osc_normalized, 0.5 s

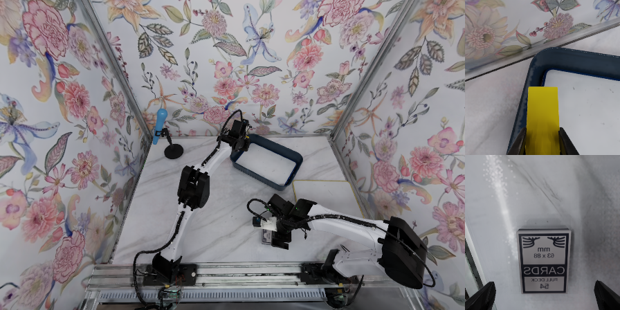R 139 -108 64, 4 19 -98, 99 -17 1, 93. L 583 6 136, 66 -29 -69, -40 -92 0, 29. Camera -124 61 886, 64 0 -77, -1 -100 -1

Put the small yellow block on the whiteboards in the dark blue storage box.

[0.000, 0.000, 0.000, 0.000, 0.000, 0.000, -1.00, -0.091, -0.308, -0.140, 0.002, -0.006, -0.159, 0.62]
